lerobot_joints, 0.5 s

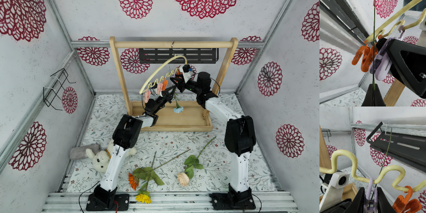R joints 17 123 103 17 -37 -2, 563 -28 323, 59 81 -2, 81 -59 4, 20. L joints -26 143 96 74 21 -46, 551 -35 258, 58 -69 43, -79 -33 52, 1. Camera -122 59 891, 64 -1 -77, -1 -100 0
{"right_j1.pos": 16.6, "right_j2.pos": 123.1, "right_j3.pos": 103.4, "right_j4.pos": 16.8, "right_j5.pos": -37.3, "right_j6.pos": -2.3, "right_grip.pos": 22, "left_j1.pos": -25.9, "left_j2.pos": 143.3, "left_j3.pos": 95.9, "left_j4.pos": 74.3, "left_j5.pos": 21.5, "left_j6.pos": -46.1, "left_grip.pos": 1}

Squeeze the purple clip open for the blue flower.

{"right_j1.pos": 16.6, "right_j2.pos": 123.1, "right_j3.pos": 103.5, "right_j4.pos": 16.8, "right_j5.pos": -37.3, "right_j6.pos": -2.2, "right_grip.pos": 19, "left_j1.pos": -25.9, "left_j2.pos": 143.3, "left_j3.pos": 96.1, "left_j4.pos": 74.8, "left_j5.pos": 21.4, "left_j6.pos": -46.1, "left_grip.pos": 0}
